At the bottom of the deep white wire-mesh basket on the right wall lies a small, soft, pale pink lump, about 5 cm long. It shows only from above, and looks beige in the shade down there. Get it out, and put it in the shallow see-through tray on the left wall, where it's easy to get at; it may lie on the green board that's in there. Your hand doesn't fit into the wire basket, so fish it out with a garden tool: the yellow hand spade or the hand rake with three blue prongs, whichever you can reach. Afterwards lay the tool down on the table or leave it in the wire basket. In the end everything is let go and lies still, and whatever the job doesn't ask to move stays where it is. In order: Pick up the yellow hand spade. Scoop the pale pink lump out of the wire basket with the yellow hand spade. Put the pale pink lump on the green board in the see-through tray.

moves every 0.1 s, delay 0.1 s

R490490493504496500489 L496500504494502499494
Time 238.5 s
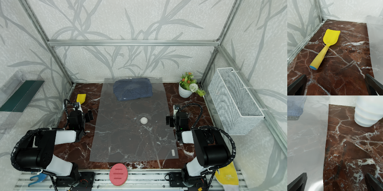C551 R555705376501551586599491505095 L396701375470545584595505531095

R480481487507492500489 L492501508489503497494
R475473484510490501494 L489499511486504497500
R471463486514489501490 L489496513485505497494
R470463486514488501490 L491499510483506496494
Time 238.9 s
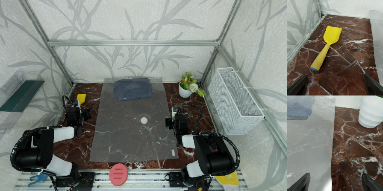C551 R551702371496548588599491510082 L393701378472553580595505530089

R470466486513488501494 L492503507482507496500
R470465485514488501489 L492506506480507496493
R469464484514488501489 L492511505478507496493
R471467484513488501494 L493513504478507496500
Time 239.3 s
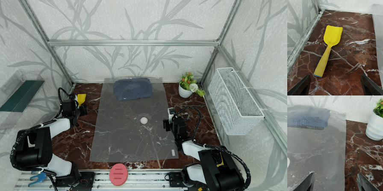C551 R542693366484537592597490521067 L389698382478565573597505525080

R472465484513489501494 L492512503478507495494
R472467483513489500494 L491510502478507495494
R473471482511489500500 L491509502479507495500
R474472482511490499500 L492508501479507495493
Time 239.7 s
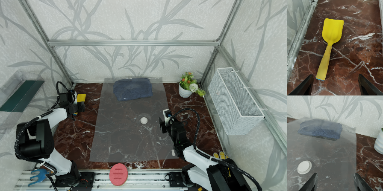C551 R531682360471524592594489533059 L386699386484578561598505519074

R474472481511490499500 L492509500478507495493
R476474482511491499500 L493508500479507495500
R476473482511491499500 L492508499478506495494
R477473482511491499500 L492508497478506494494
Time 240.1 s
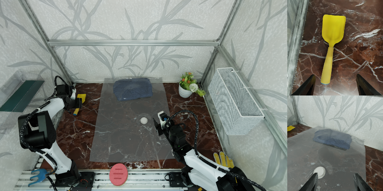C551 R522674354459514590589485543059 L382699390490587547599505513066

R478473483511492500500 L492508497479506494500
R486478489509495500500 L495508492483505495500
R488479492508496500495 L498508489485504496493
R490477493509497501495 L499507490486504496493
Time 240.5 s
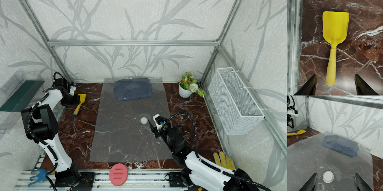C551 R515669349450508586584481550058 L379700392495594534600503508061

R488474492509496502500 L497504495488504496500
R490472493509497503500 L496504496489503496500
R492471495509498504500 L497505493490502497500
R493471497509498504500 L498505493491502497500
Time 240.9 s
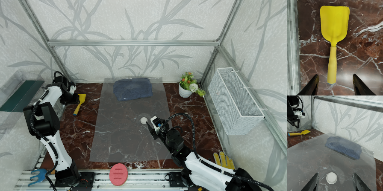C551 R512669346446507584581478554055 L378700393497596527600501506056

R493471498509498504500 L498504493491502497500
R493470498509498505500 L497503495492502497500
R492469497509498505500 L497503495493501497500
R493470497508498505500 L498504494493501497500
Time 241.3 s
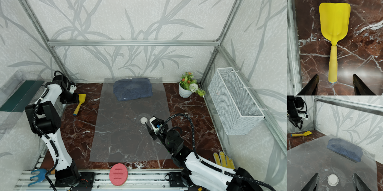C551 R509667345444505583580476555055 L377700393499598521600501504056

R495472499508499505500 L499504493494501498500
R498474501507500504500 L499504494495501498500
R499475501506500504500 L499504494496501498500
R498477501506500504500 L499503495497501498500
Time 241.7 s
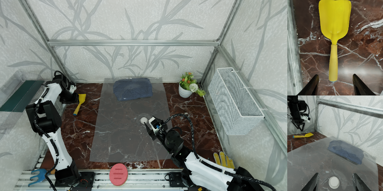C551 R508665344443503582579476556055 L377700392499598518600500503056

R499477501506500504500 L499503497
R499481500505500504500 L500502498
R500487500503500503500 L500500499
R500492500
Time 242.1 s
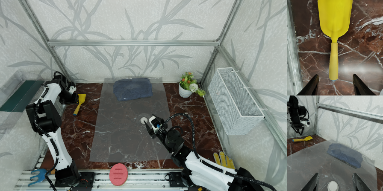C551 R508661344443499582580475555055 L377701391501599516600499503056

R500497500
hold
hold
hold
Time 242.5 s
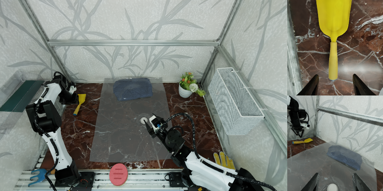C551 R508659344443497582580476555055 L377701391501599516600498502056

L498512505
L497524509500501501500
L497525509
L498529508500502501493
L498527507501502501493
L498524506
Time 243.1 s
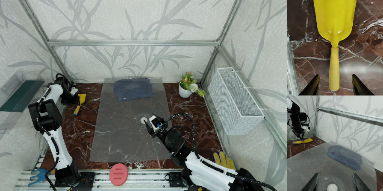C551 R508659344443497582580476555055 L376707393502599516600498501051

L499525505
L500524503
L500522502
L500519501
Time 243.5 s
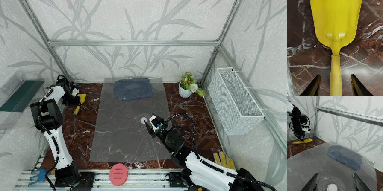C551 R508659344443497582580476555055 L376713395501599517600499500050

L501515500
L501515499
L501516498
L502518498
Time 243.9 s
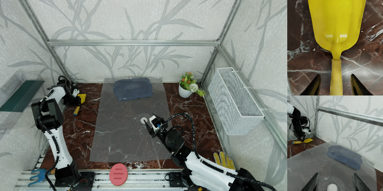C551 R508659344443497582580476555055 L375715397501598518600499500050

L502518497
L502515497
L502512497
L502510497
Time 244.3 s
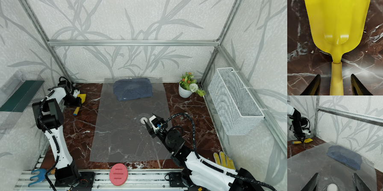C551 R508659344443497582580476555055 L375717397501598518600499500050

L502510496
L502509496
L502509496
L502508496498500500460
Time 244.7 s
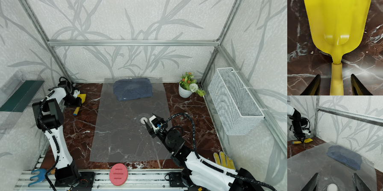C551 R508659344443497582580476555055 L375718397501598517600499500050

L501506498499500500460
L501503499499500500470
L501502499499500500480
L501502499499500500480
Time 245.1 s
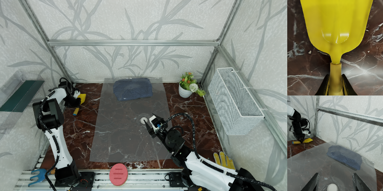C551 R508659344443497582580476555055 L376719396501599517600499500020

L501502499499500500480
L501502499
L500502499
L500502499
L500502499
L501502499
L500502499
hold
L500502499
L508489497499499499490
L516476496499498498490
R500500501 L519465495500496497490
R499500501 L527456493500495496490
R499500501501500499500 L531446494502494496490
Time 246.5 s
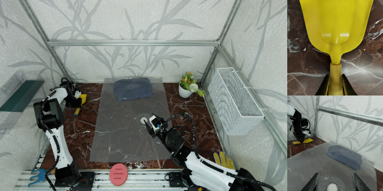C551 R508659344443497582580476555055 L379719395502599513600497502020

L530439495504494496490
L533435498507493496490
R499499502 L535435500509492495490
R499498502 L537438500509491495490
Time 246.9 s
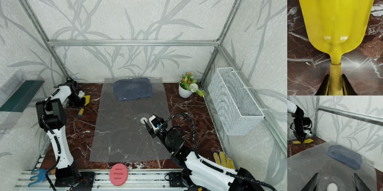C551 R508660344443497582580476555055 L388714390505600506600494505020

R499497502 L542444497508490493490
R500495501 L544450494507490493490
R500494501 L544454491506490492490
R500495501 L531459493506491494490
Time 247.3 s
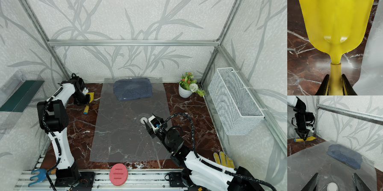C551 R508661345443498582580475555055 L402705390509599508599490513020

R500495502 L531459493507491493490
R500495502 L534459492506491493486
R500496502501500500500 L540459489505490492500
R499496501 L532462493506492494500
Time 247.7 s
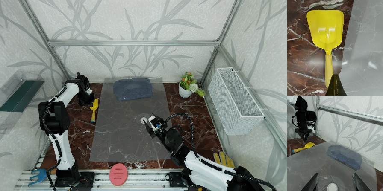C551 R508660345443497582580475555055 L412701387513599508597486519000

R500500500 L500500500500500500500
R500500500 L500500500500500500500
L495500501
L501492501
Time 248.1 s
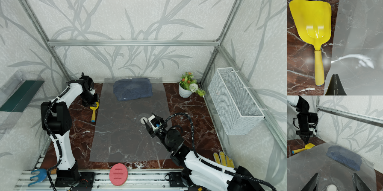C551 R507659345443496582580474555055 L418701386515599507596484521000

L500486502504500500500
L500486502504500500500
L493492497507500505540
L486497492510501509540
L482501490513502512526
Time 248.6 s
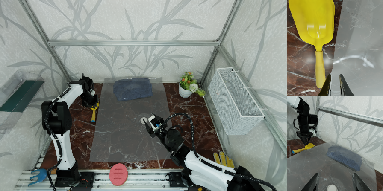C551 R507659345442496582580474555055 L416705384513599505597486522026

L481494498517503513500
L485492511519503511500
L488493518518502509500
L493491519515502506500
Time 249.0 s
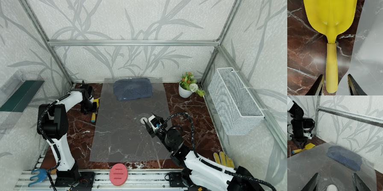C551 R507659345442496582579474555055 L412712377502600507598496520039

L495491517512501504500
L497490516510501502500
L498493513509501501500
L499495510507501501500
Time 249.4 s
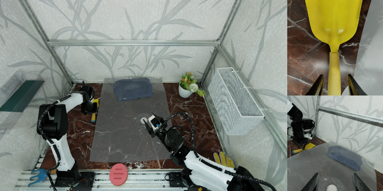C551 R507659345442496582579474555055 L410714380499599514598498519039

L499497508505501501500
L499497509505501501500
L498500509505501501500
L498502507504501501500
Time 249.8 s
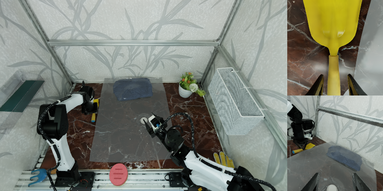C551 R507659345442496582579474555055 L410715381499599516598498519039

L498501506503501501500
L499498505503501501500
L499496505503501501500
L499494505504501501500
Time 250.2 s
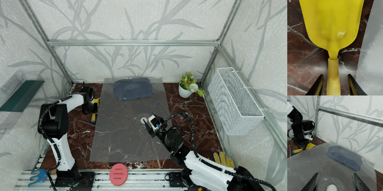C551 R507659345442497582579474555055 L410717382499599516598498519040

L499495505503501501500
L499494505503501501500
L499494504503501501461
L499495503503501501461
